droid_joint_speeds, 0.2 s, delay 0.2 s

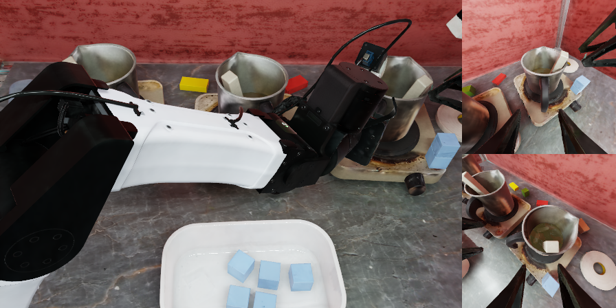R joints -15 95 75 -37 -38 -43, 417 -306 197, 58 48 -66, 65 -76 1, 41. L joints -57 122 88 9 -21 -10, 381 -169 170, 76 -51 -40, -56 -83 0, 48. Camera -85 29 599, 67 -2 -74, 0 -100 2

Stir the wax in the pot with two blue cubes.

[0.03, 0.07, 0.02, 0.07, 0.01, 0.06, 0.54, 0.03, 0.10, 0.12, -0.01, 0.05, 0.06, 0.47]
